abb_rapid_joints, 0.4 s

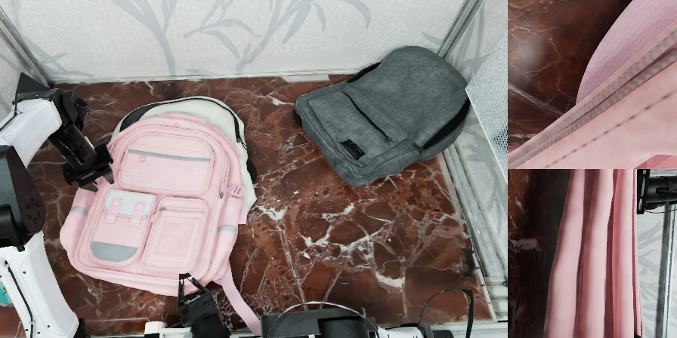R joints 91 128 47 67 64 -77, 142 114 65, 89 44 -12, 11 6 99, 42. L joints 7 129 102 -78 9 -23, 369 322 53, -23 -18 -96, 51 -86 4, 28. Camera -7 -26 789, 48 0 -87, -4 -100 -2
T_ROB_R: MoveAbsJ [91.2,128.5,46.6,66.7,63.7,-76.6], vmax, fine, tool0;
T_ROB_R: g_MoveTo 42.4;
T_ROB_L: MoveAbsJ [6.7,128.7,102.3,-77.8,8.9,-22.7], vmax, fine, tool0;
T_ROB_L: g_MoveTo 27.8;

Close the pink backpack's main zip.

T_ROB_R: g_MoveTo 0.6;
T_ROB_L: MoveAbsJ [3.3,110.8,79.3,-50.6,-0.5,-28.5], vmax, fine, tool0;
T_ROB_L: g_MoveTo 27.6;
